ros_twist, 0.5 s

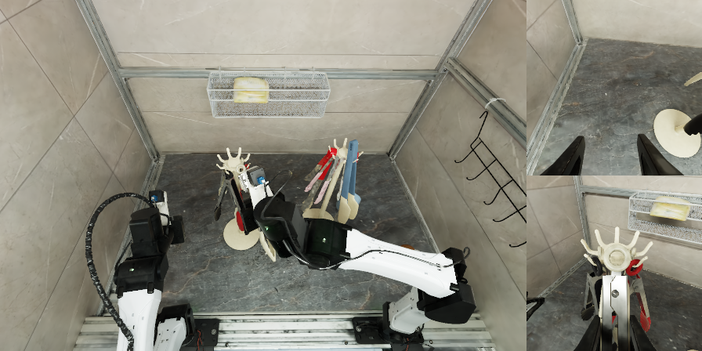R 245 108 386, 86 44 -26, 46 -89 2, 26. L 249 341 245, 81 12 -57, 14 -99 0, 50. Camera -115 85 886, 64 -2 -77, -1 -100 1

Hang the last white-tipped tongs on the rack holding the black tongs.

right_twist: {linear: {x: 0.006, y: 0.004, z: -0.015}, angular: {x: -0.02, y: 0.02, z: -0.01}}
right_gripper: {position: 0.000}
left_twist: {linear: {x: 0.000, y: 0.000, z: 0.000}, angular: {x: 0.00, y: 0.00, z: 0.00}}
left_gripper: {position: 0.050}
